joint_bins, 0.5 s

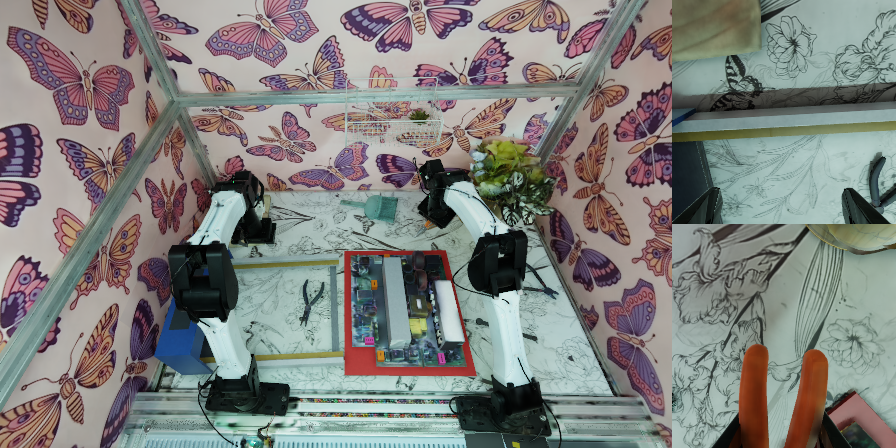R joints 16 140 134 -69 14 55, 525 -199 89, 30 -15 -94, -64 -76 -8, 43. L joints 5 107 94 -69 0 2, 379 336 132, 13 1 -99, 5 -100 0, 74. Camera -154 45 885, 63 7 -77, 7 -100 -4

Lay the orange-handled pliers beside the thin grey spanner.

119 71 72 137 124 173 0 128 128 128 128 128 128 197
